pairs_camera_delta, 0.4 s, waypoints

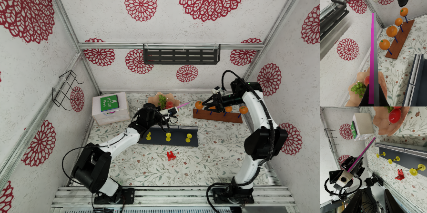R 246 -3 786, -87 24 44, 48 64 60, 33. L 55 25 819, 71 -32 63, 40 91 1, 6. Camera 894, 0 -63 -78

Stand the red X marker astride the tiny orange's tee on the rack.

R: position x=+32 y=+63 z=-8 rotation rx=+25.2 ry=+24.7 rz=-15.4 grip=+1 | L: position x=-33 y=+8 z=+6 rotation rx=-36.9 ry=+1.9 rz=-20.1 grip=-6
